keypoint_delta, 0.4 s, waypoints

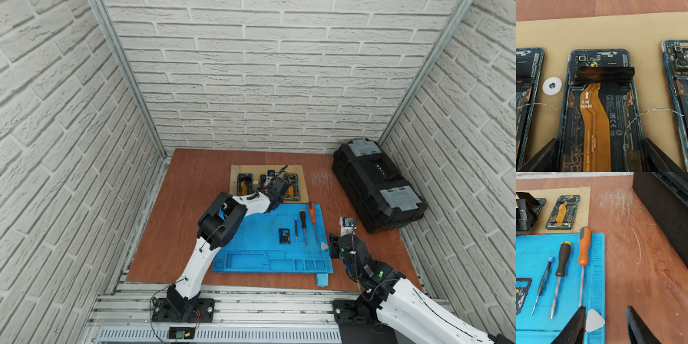R 310 782 345, 0 57 82, 100 1 0, 39. L 66 870 601, -3 69 73, 100 5 0, 78. Camera 894, 1 77 64, 100 -2 0

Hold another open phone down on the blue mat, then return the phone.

R500500500495500500504500500 L500468501463492505545498505
